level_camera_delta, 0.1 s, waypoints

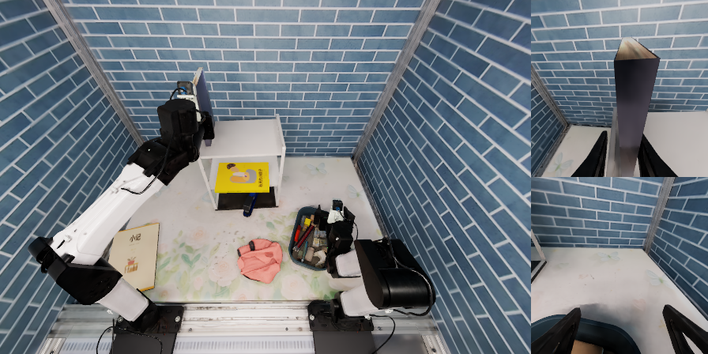R 274 687 408, 19 19 96, 98 -13 -17, 93. L -199 336 521, -10 15 98, 99 4 10, 33. Camera 802, 1 77 64, 100 -1 0

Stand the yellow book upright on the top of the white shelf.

R500500500 L505490501504504496501
